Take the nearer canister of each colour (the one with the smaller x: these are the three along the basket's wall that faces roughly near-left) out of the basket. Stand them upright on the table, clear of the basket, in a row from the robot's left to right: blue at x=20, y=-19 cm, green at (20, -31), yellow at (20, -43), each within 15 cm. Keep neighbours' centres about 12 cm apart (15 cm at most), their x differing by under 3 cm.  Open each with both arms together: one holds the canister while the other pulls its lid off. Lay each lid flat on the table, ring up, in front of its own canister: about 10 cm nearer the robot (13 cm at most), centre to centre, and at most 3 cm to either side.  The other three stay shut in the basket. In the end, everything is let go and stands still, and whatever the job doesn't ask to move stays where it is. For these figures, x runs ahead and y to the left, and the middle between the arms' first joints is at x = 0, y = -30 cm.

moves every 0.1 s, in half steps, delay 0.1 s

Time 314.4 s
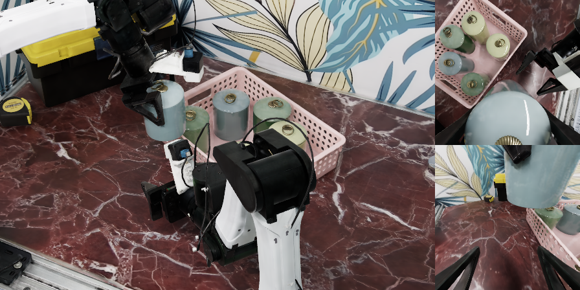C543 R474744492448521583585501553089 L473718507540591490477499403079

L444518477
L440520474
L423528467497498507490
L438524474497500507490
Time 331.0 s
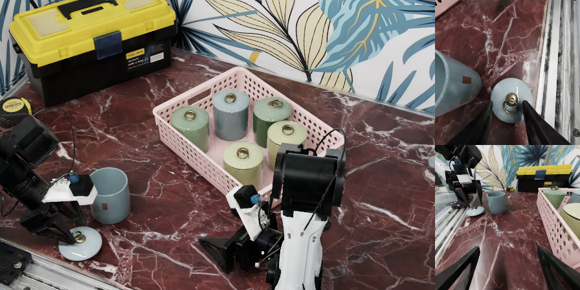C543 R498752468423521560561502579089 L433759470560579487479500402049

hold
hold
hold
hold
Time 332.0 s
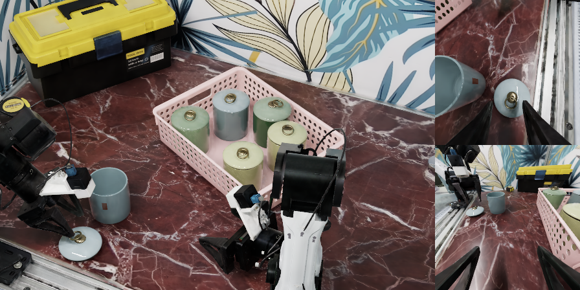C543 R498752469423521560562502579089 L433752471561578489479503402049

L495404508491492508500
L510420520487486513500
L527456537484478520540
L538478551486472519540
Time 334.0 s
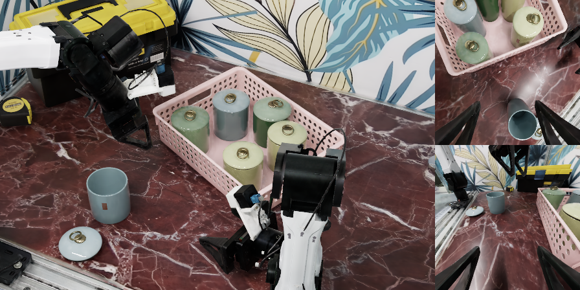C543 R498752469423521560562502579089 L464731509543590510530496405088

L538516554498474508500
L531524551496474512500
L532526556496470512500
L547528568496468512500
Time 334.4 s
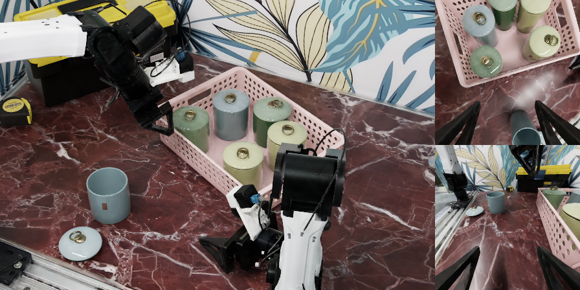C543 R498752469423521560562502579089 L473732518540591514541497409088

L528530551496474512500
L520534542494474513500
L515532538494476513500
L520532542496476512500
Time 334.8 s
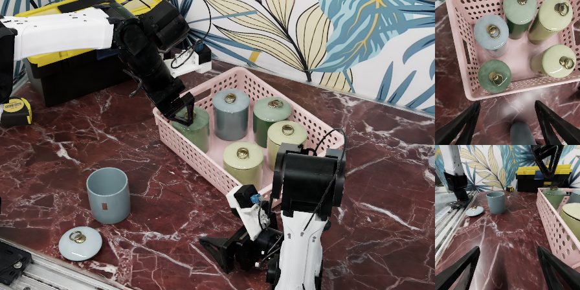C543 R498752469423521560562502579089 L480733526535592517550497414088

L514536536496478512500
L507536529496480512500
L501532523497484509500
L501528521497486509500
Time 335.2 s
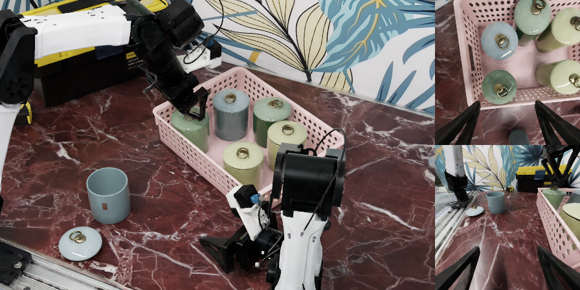C543 R498752469423521560562502579089 L484735531531593519557498418088

L500528519497486509500
L501528521497486509500
L500532519497488509500
L500532519497488509500
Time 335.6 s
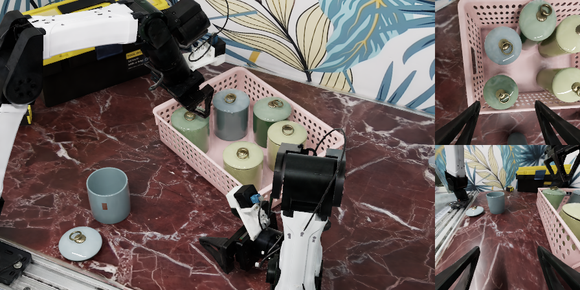C543 R498752469423521560562502579089 L486736534530593520560498420088

L497530517497490509500
L493528512498490508500
L488526508498492508500
L488524508498492508500
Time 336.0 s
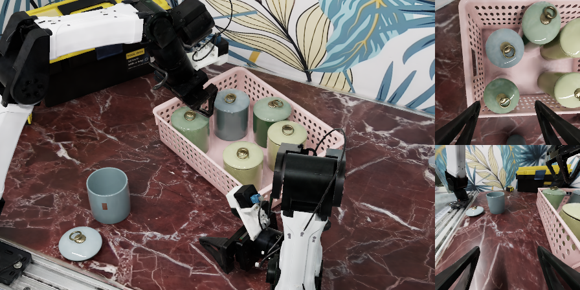C543 R498752469423521560562502579089 L488737535528594520561499421088

L490524507497494507500
L490524507497494507500
L492522505499494506500
L493518504499496506500
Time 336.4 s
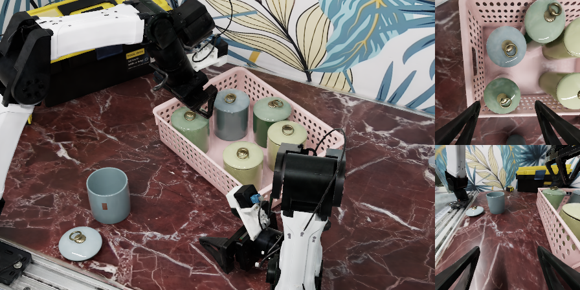C543 R498752469423521560562502579089 L487738535527594520563499422088

L495510503
L497508502
L498504501
hold
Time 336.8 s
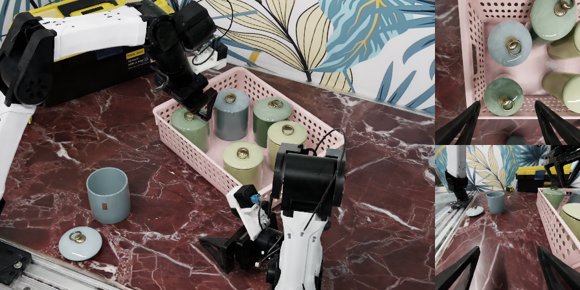C543 R498752469423521560562502579089 L486740536524595520564500423089

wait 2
L498502501502498496500
L496504505505496492500
L494512506506492491500
L497506509511492488500
L503498512513492484500
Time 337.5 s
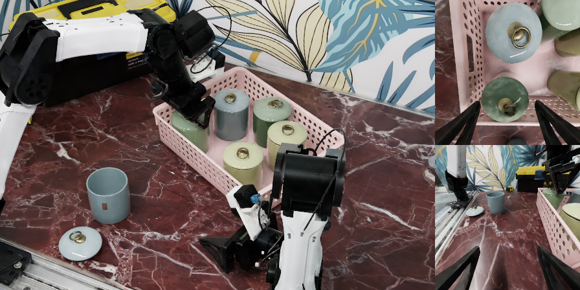C543 R498752469423521560562502579089 L484747535521596520566501425089

L508494516514494481500
L513496516512496482500
L512498514512498485500
L512496511510498486500
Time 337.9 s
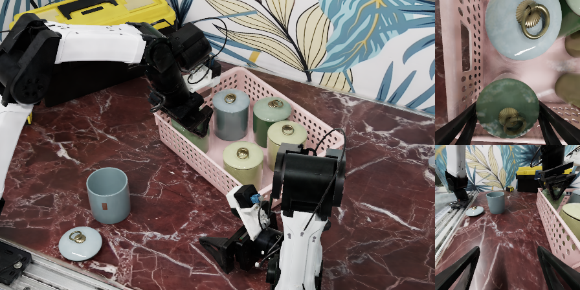C543 R498752469423521560562502579089 L483752536523595522567501426089

L511490510510500489500
L510486508508500490500
L509488506508500490500
L505496504506500491500
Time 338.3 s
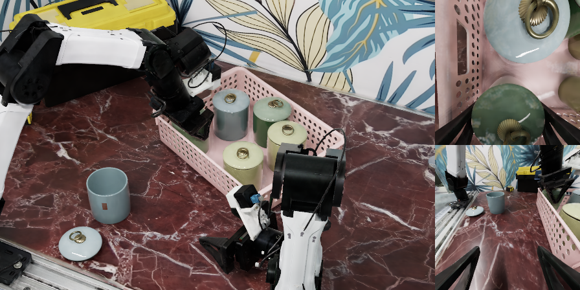C543 R498752469423521560562502579089 L484754537525594524568500426089

L504498502506500494500
L506490506505500492500
L506490506505500492500
L504494502504500495500
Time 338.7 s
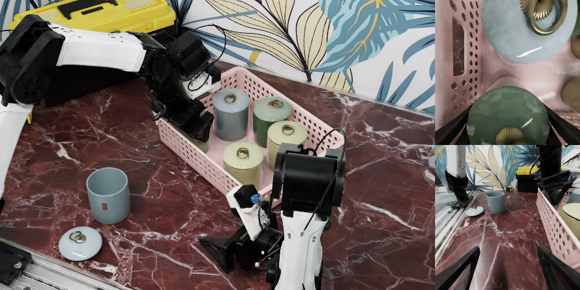C543 R498752469423521560562502579089 L484755537526593525568500426089

L503494501504500495500
L503492501
L503492501
L503490501
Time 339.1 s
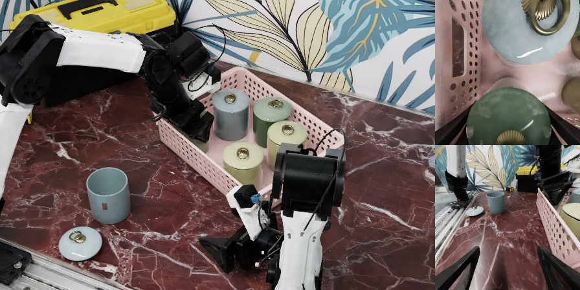C543 R498752469423521560562502579089 L484756537526593525568500426089

L503490501
L503488501
L502488499502500496460
L499488498501500497460
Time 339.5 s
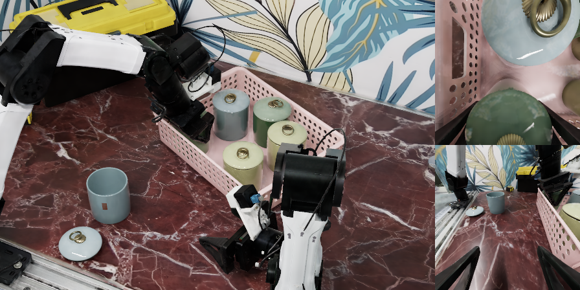C543 R498752469423521560562502579089 L485756537527593526568500426084

L499488498501500497460
L499488498500500500460
L499490498500500500460
L499490498
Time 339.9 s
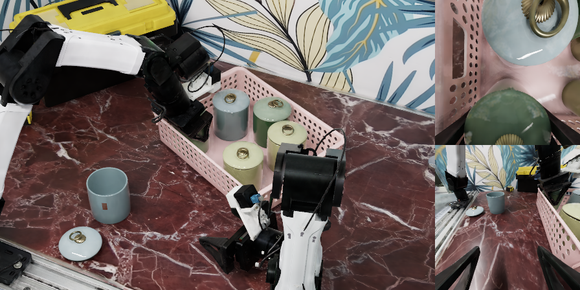C543 R498752469423521560562502579089 L485756537528592526568500427079

L499490498
L500490500
L500490500
L500492500
L500492500
L502492499
L503494501
L503496501
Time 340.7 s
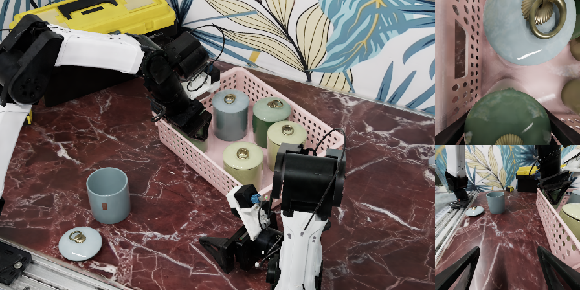C543 R498752469423521560562502579089 L484755537527593526568500427079

L503498501
L504498502
L504498502
L504498502
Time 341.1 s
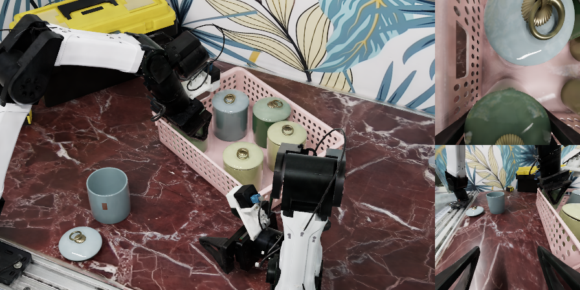C543 R498752469423521560562502579089 L484755537527593526568500427079

hold
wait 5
L508474505
L513446508
L513422508501504497490
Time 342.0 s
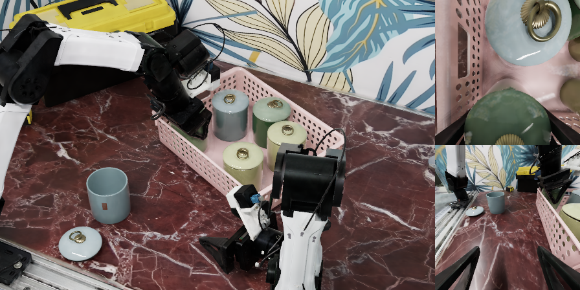C543 R498752469423521560562502579089 L484753537527593525568500427079

L513412508502506496490
L506424501500506500490
L499424496498512501490
L497420492498518501490
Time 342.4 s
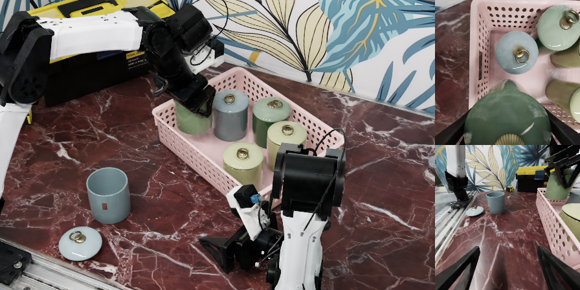C543 R498752469423521560562502579089 L487739539529592527567501426079

L499420491498522501490
L490432471497528502490
L487440454497534502490
L485470455495528503490
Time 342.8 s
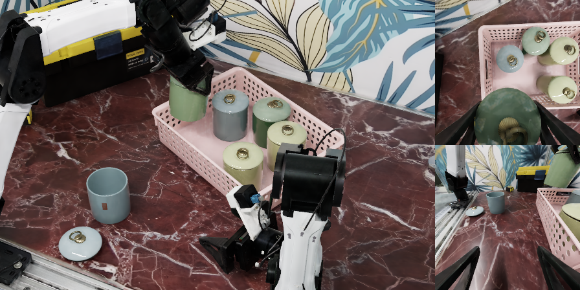C543 R498752469423521560562502579089 L486724537532592524558501419079

L485482441497528502490
L486488428499528498490
L488496412498530497490
L494502406499530496490
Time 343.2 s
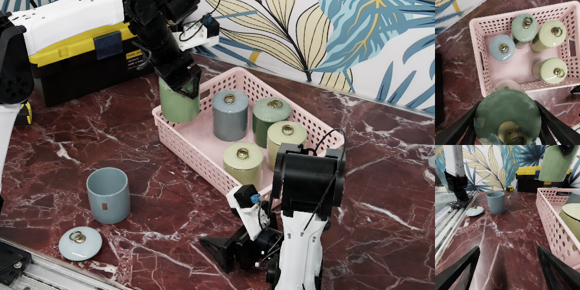C543 R498752469423521560562502579089 L481721529531593519550501413079

L499504410500530493490
L499508415500528493490
L507508445500520493490
L507506445500520493490
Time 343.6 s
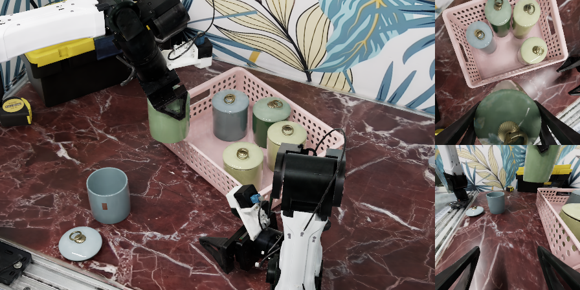C543 R498752469423521560562502579089 L477720512533594513536501407079

L506508439500522493490
L496514421498526494490
L502510437498522494490
L503508438500520493490
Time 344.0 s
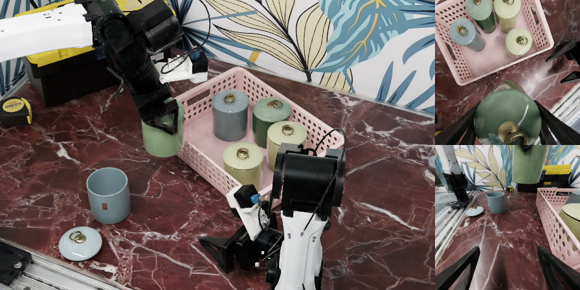C543 R498752469423521560562502579089 L475720503534593510528501404079

L502510434500522493490
L495514420499524496490
L501512440499520496490
L502516441499520496490
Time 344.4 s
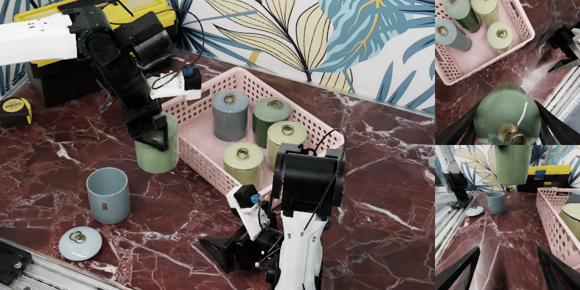C543 R498752469423521560562502579089 L473720492537593507517500402079

L500528438498522497490
L497534437499522498490
L505554446499528498490
L518572465499530496490
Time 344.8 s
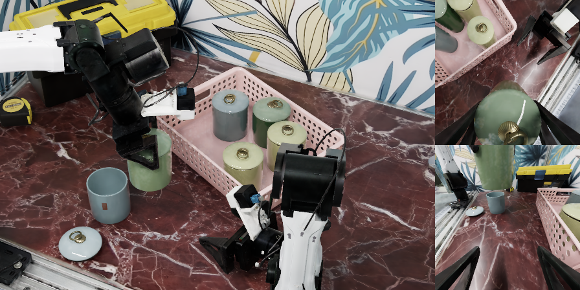C543 R498752469423521560562502579089 L470722482536593503507500400079

L523572480498526494490
L528580491498526494490
L533582500498528489490
L534586501498526489490
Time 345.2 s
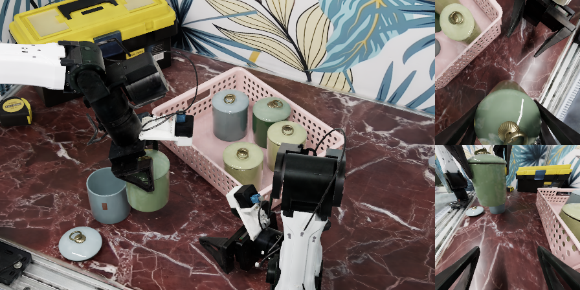C543 R498752469423521560562502579089 L470733479536593498493500400079

L529594505496526493490
L527596504497526495490
L524584501496522493490
L518572498497516495490
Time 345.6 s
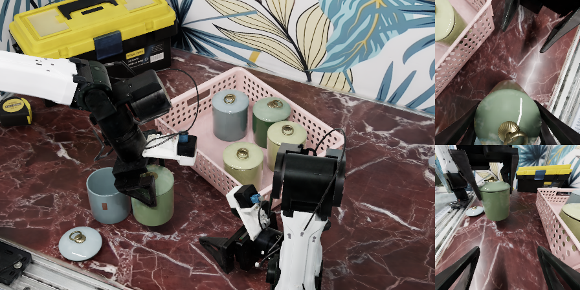C543 R498752469423521560562502579089 L470743480536593495485500401079

L516556495496512493490
L516548495496508493490
L511548495495506496490
L508550495494504499490
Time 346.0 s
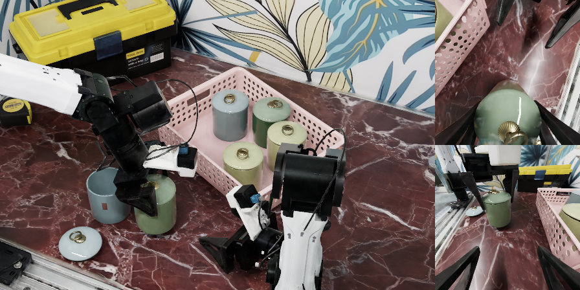C543 R498752469423521560562502579089 L471749480538592494480502402079

L508546495493504500490
L506544494493504500490
L506538494493504500490
L506534494493504500490
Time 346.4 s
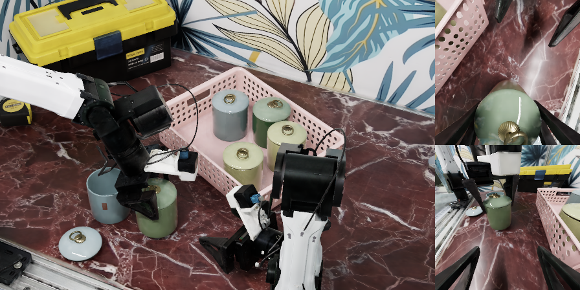C543 R498752469423521560562502579089 L471751480538592494480502402079

L506532494493502500490
L503532493493502500490
L503532493494502502514
L502532492494502502511
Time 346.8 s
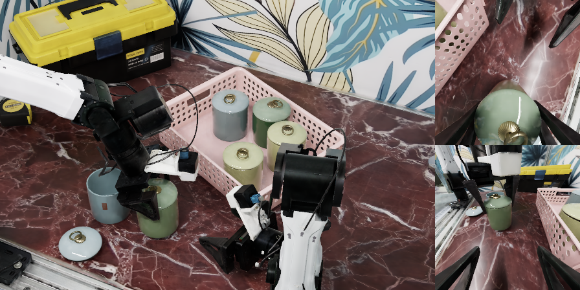C543 R498752469423521560562502579089 L472751480539592494480502402079

L501526494494502502511
L495524496495502503500
L488520496497502507500
L491514497499502506500
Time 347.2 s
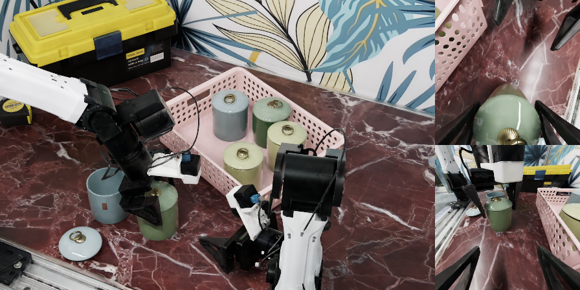C543 R498752469423521560562502579089 L473754480540591491479500402089

R478500507 L491486497497500492500
R457500514 L489462498494500480500
R440502522 L489444498493500471500
R448502529498508501500 L498426501496500464500
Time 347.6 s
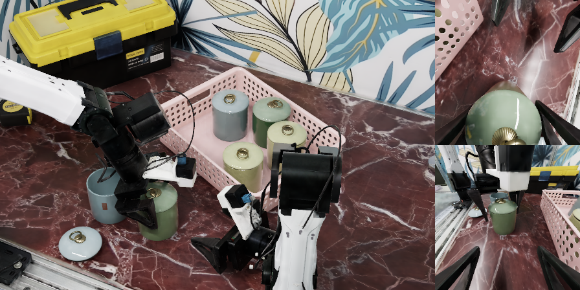C543 R490752468420521556557501582089 L470753479543589489480498402089

R464500533500514500500 L506434498495502467500
R473498532500516500500 L505454497496502476500
R481500529498514501500 L503470498497502485500
R483502525498512501500 L503476498500502488500
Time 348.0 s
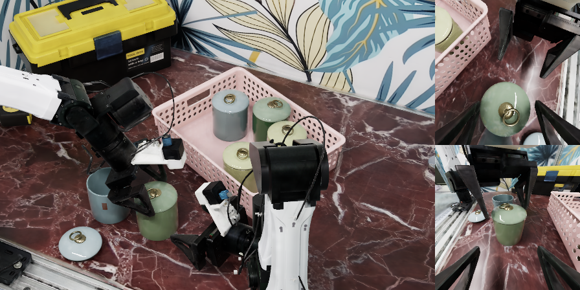C543 R484752471421521557558500581089 L470747479554583487480498402089

R486506523496510501500 L503474498500502488500
R488506518496510501500 L502474499500500488500
R493506514496508501500 L503476501501500490500
R494508513496508501500 L503480501502500492500
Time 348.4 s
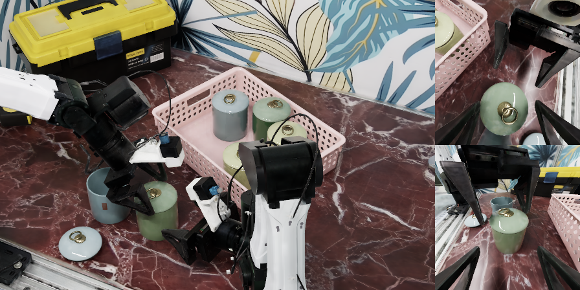C543 R480752473422521559560500580089 L470745479556582486479497402089

R493508514496506501500 L503482501503500493500
R487508513496506501500 L501484502503500493500
R492508510497506499500 L501482502503500493500
R500510507496506501500 L501484502
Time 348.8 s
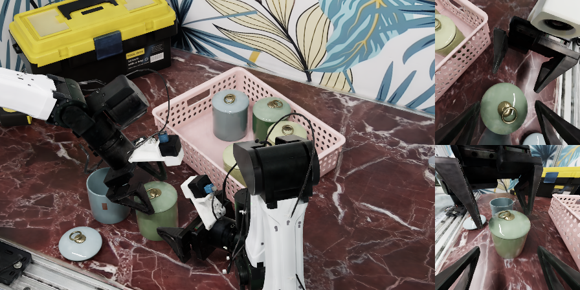C543 R478751474422521559560500580089 L470745479557581486479498402089

R505510508496506501500 L501490502
R504508507
R504506507
R504504507
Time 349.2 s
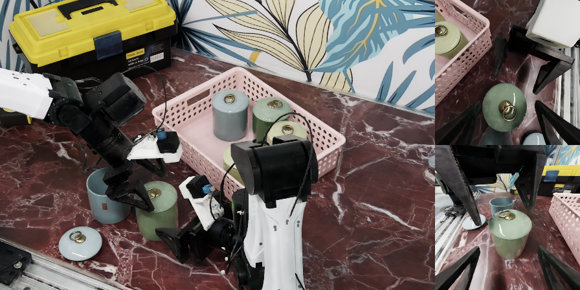C543 R478752474423522560561501579089 L471743479559580486479499402089

R503504505
R503500505
hold
hold
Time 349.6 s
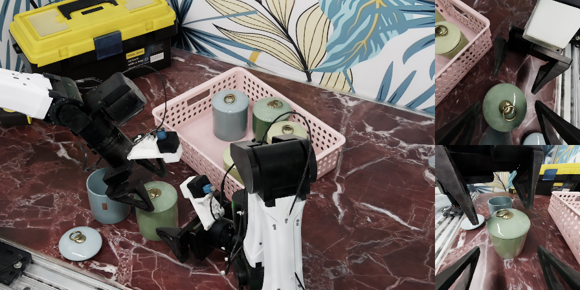C543 R478753475423522560562502578089 L471743479559580486479499402089

hold
hold
R498502501 L498504501500500500460
R496504501 L495508503500500500460
R490504507 L492510503500500500477
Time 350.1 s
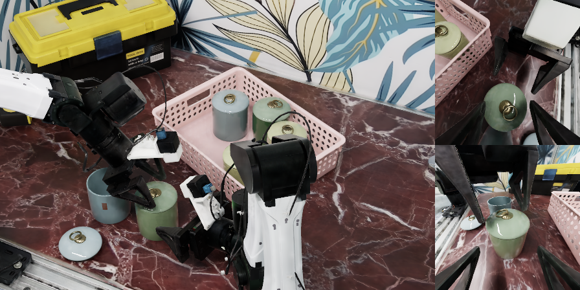C543 R478753475424522561562502578089 L471743479559580487479499402061

R482504509 L489512502
R470504517 L493508500
R464506521 L496506501
R460506526 L497506499
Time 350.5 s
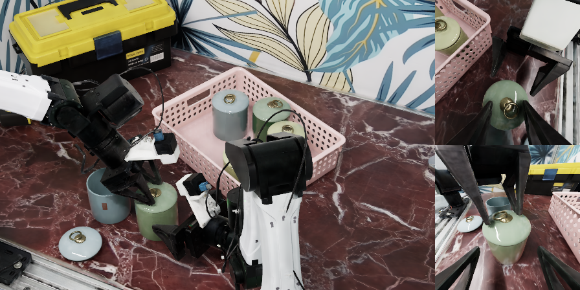C543 R476753478423522561562501578089 L469744480559580487479499402050

R460508526 L497506499
R467512522 L497506499498500501463
R472518516493502497500 L496504498498500501463
R484518508493502497500 L493508497498500504479
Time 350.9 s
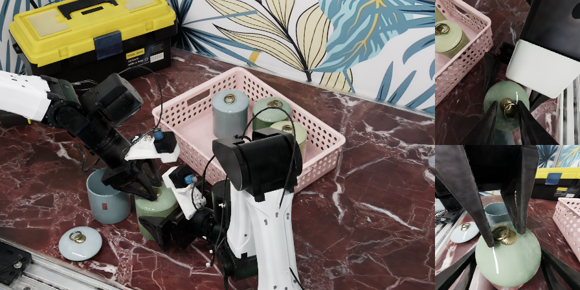C543 R469752482423519561562500579089 L470744480561578486478500402030

R491516501493500497500 L492510498499498506486
R495516496493500497500 L492508498499498506486
R497514495493498497500 L492504498499498506486
R497512495493498497500 L492502498
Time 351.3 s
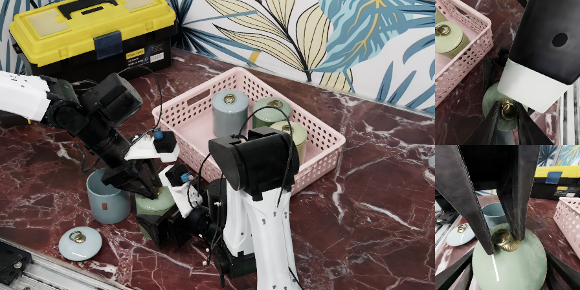C543 R468753484423520561562500578089 L470744480561578487478500402027

R496512493493498497500 L492500498
R497508495 L492500498
R495504496 L492500498
L492500498
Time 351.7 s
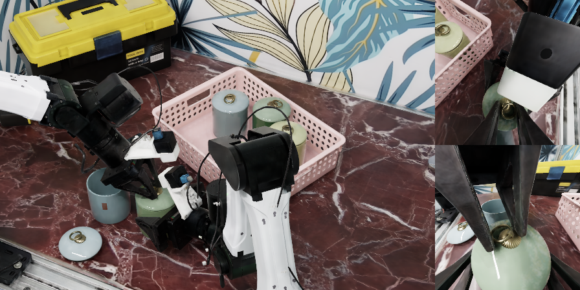C543 R468755483423523560562502578089 L470744480561578487478500402027

R497496499 L493500497
R500496500 L494500499
R501494502
R501494502503500501481
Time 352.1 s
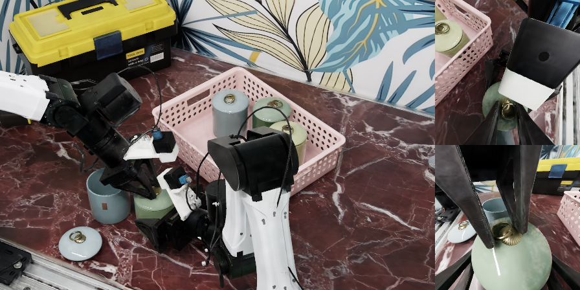C543 R468755483423523560562502579089 L469744480560579487479500402027

R501494502503500501481
R501494502503500501490
R501494502503500501492
R501494502503502501492
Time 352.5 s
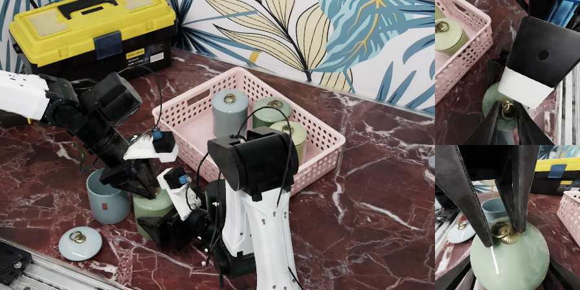C543 R468755483423523560562502578079 L469744480559579487479499402027

R501494502503502501492
R501500502 L501494502
R501506502 L501488502
R501512502 L501482502
R504518502 L503476501
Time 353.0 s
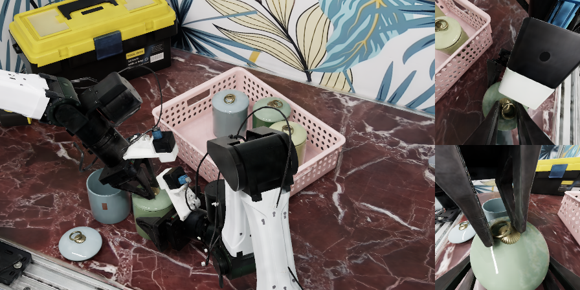C543 R467755482423523559561502579079 L468743480558580486479498402027

R505518504 L506470501
R508520502 L508464502
R508522502 L511464502502502492490
R510524501495504496490 L512466504503502491490
